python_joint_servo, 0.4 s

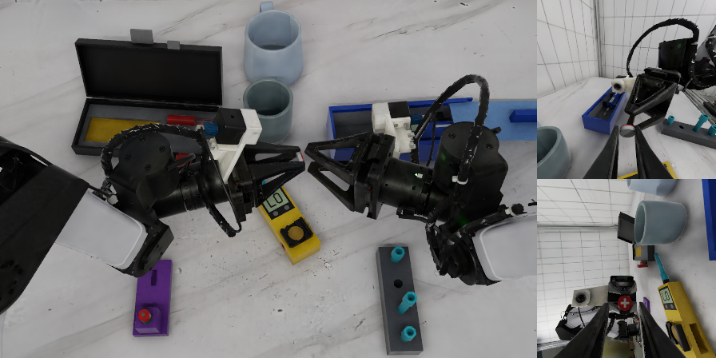R joints 18 105 34 59 -47 81, 352 -59 119, 41 90 -15, -7 -13 -99, 37. L joints -29 123 46 77 45 -5, 353 -27 114, 28 -96 0, -96 -27 10, 19. Camera 10 -4 703, 47 1 -88, 0 -100 -1
right.servo_j([0.321, 1.841, 0.600, 1.028, -0.814, 1.419])
right.gripper.move(0.037)
left.servo_j([-0.512, 2.145, 0.799, 1.341, 0.784, -0.088])
left.gripper.move(0.019)

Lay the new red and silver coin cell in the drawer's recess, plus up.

right.servo_j([0.327, 1.854, 0.609, 1.035, -0.809, 1.429])
left.gripper.move(0.013)
